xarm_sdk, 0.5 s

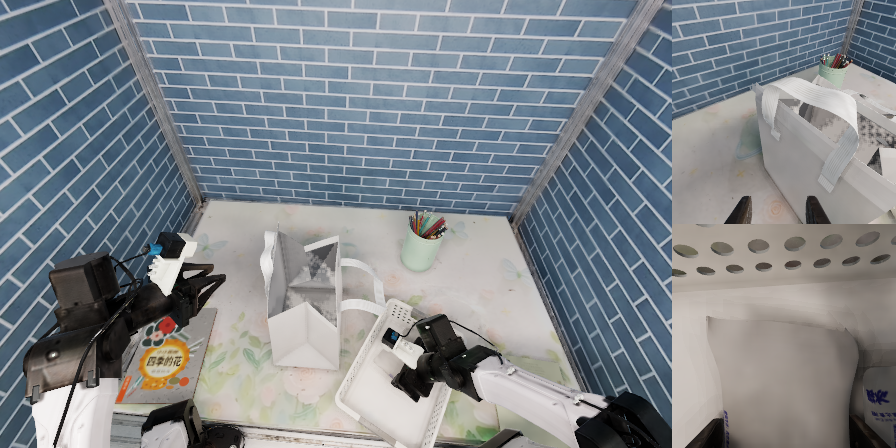R 191 -148 18, 22 40 -89, 87 -49 -1, 75. L 219 250 333, 76 -54 -35, -58 -82 1, 33. Camera -82 6 816, 68 4 -73, 8 -100 1
right.set_servo_cartesian([190.6, -147.7, 17.9, -179.6, -27.0, 60.2])
right.set_gripper_position(691)
left.set_servo_cartesian([219.1, 250.0, 332.7, 178.5, -69.6, -33.9])
left.set_gripper_position(305)

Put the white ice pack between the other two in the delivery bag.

right.set_servo_cartesian([191.3, -148.0, 17.9, -179.6, -27.1, 60.1])
right.set_gripper_position(540)
left.set_servo_cartesian([219.1, 250.0, 332.8, 178.6, -69.6, -34.0])
left.set_gripper_position(309)
